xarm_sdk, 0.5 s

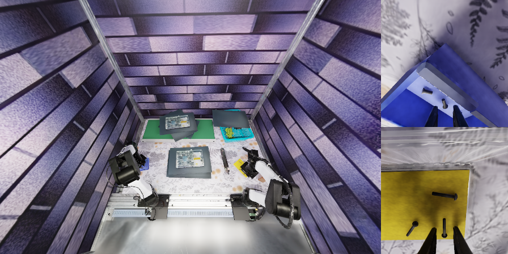R 172 -352 25, 6 -8 -99, -82 -58 0, 21. L 224 442 25, -11 -3 -99, 82 -56 -8, 19. Camera -99 47 920, 63 1 -78, 0 -100 -2
right.set_servo_cartesian([172.3, -352.0, 25.0, 180.0, -6.0, -54.6])
right.set_gripper_position(190)
left.set_servo_cartesian([224.5, 441.9, 24.9, -175.5, 4.9, 56.1])
left.set_gripper_position(168)

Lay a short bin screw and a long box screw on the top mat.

right.set_servo_cartesian([174.8, -352.4, 12.5, 180.1, -6.0, -54.5])
right.set_gripper_position(195)
left.set_servo_cartesian([223.4, 441.6, 10.4, -175.5, 4.9, 55.5])
left.set_gripper_position(163)
